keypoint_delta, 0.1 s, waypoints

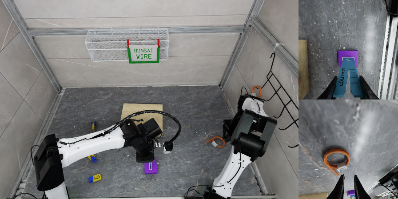R 390 811 427, -21 96 -20, 22 -15 -96, 19. L -3 741 306, 28 96 3, 3 2 -100, 38. Camera 885, -1 76 65, 100 1 0

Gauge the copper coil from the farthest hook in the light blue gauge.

R501495499502500498500502506 L491503500493501533495503458
